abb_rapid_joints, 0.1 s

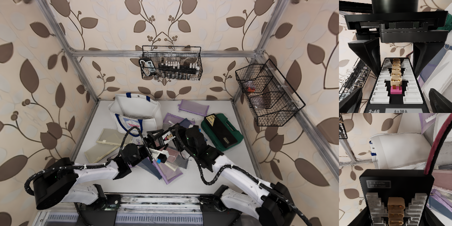R joints 41 62 41 -2 -1 92, 279 -62 234, 69 61 -40, -33 -23 -92, 64. L joints -53 78 27 50 -3 69, 251 -18 235, 63 -77 -1, -29 -23 -93, 93. Camera -122 -57 896, 63 1 -78, 1 -100 -1
T_ROB_R: MoveAbsJ [40.6,62.2,41.0,-2.3,-0.9,92.1], vmax, fine, tool0;
T_ROB_R: g_MoveTo 64.0;
T_ROB_L: MoveAbsJ [-53.2,78.3,26.9,50.3,-3.3,68.9], vmax, fine, tool0;
T_ROB_L: g_MoveTo 93.2;

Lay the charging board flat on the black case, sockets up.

T_ROB_R: MoveAbsJ [37.5,62.3,40.9,-1.8,-3.9,90.7], vmax, fine, tool0;
T_ROB_R: g_MoveTo 44.8;
T_ROB_L: MoveAbsJ [-53.2,78.2,27.0,49.8,-3.3,68.9], vmax, fine, tool0;
T_ROB_L: g_MoveTo 93.6;
